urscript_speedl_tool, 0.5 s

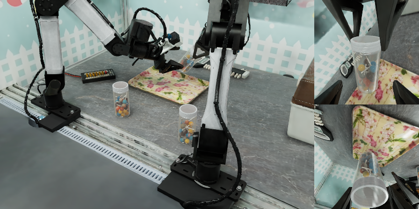R 152 444 1043, -44 80 42, -37 26 -89, 55. L 77 474 1049, 88 33 34, 12 53 -84, 81. Camera 629, 0 55 84, 100 0 0

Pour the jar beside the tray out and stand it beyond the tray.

speedl(in_tool([0.000, 0.001, 0.001, 0.00, -0.01, -0.05]), a=5) # right
rq_move(146) # right
speedl(in_tool([0.000, 0.002, 0.094, 0.00, 0.00, 0.00]), a=5) # left
rq_move(35) # left
